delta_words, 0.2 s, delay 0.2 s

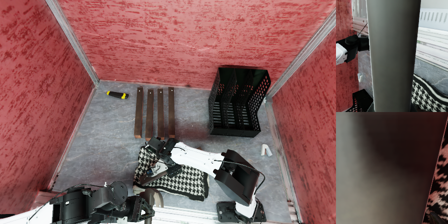R 3 818 191, -1 100 0, -48 -1 88, 71. L -69 645 -5, 75 64 -16, -65 76 -2, 28. Camera 853, -1 85 52, 100 1 0

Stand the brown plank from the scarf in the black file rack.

R right 1 up 11 near 5 tipnear 1 cw 2 tipright 1 open 1 L right 4 up 7 away 3 tipaway 1 ccw 1 tipright 1 close 28
